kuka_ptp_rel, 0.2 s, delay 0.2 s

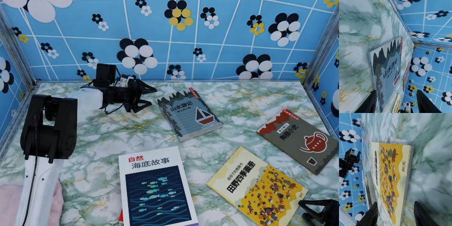R joints -66 100 29 -49 -57 -41, 179 -359 32, 65 58 -48, -28 -40 -87, 50. L joints -10 147 113 -3 51 -61, 586 70 68, 35 -85 -40, 19 -35 92, 58. Camera -101 12 716, 68 -1 -73, -1 -100 0

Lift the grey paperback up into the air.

R: PTP_REL {A1 0.10, A2 0.12, A3 0.17, A4 -0.24, A5 0.19, A6 -0.30}
L: GRIP(59.3)
